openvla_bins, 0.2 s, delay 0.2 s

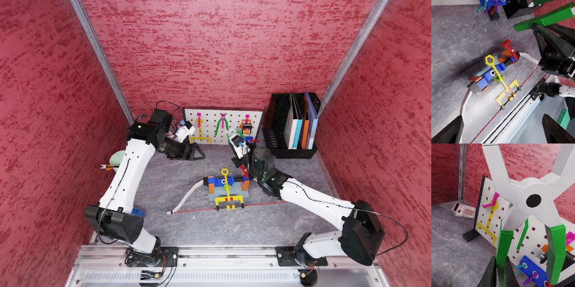R 70 3 758, -52 -57 63, 79 -61 10, 8. L -81 50 699, 67 34 66, 72 -5 -70, 89. Camera 879, 2 -63 -77

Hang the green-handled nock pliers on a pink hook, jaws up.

117 124 146 112 133 152 0 109 130 127 153 124 138 235
